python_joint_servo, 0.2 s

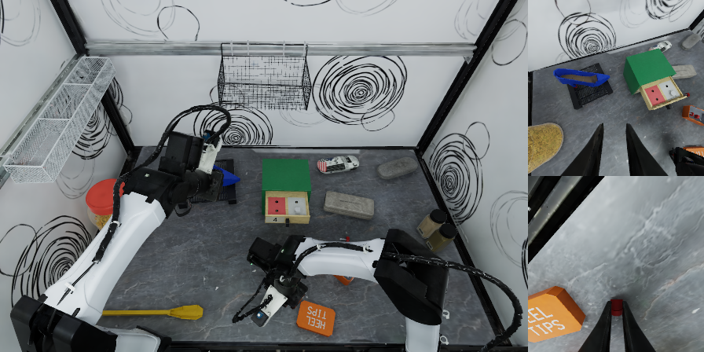R joints 59 111 70 -48 -6 -80, 156 3 19, -7 6 -100, 64 77 0, 15. L joints -20 78 79 -47 0 0, 356 177 285, 66 -24 -71, -34 -94 0, 30. Camera -117 58 861, 64 -1 -76, 0 -100 1
right.servo_j([1.036, 1.942, 1.219, -0.838, -0.106, -1.396])
right.gripper.move(0.015)
left.servo_j([-0.345, 1.362, 1.384, -0.819, 0.001, 0.001])
left.gripper.move(0.030)

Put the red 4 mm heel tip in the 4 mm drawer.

right.gripper.move(0.034)
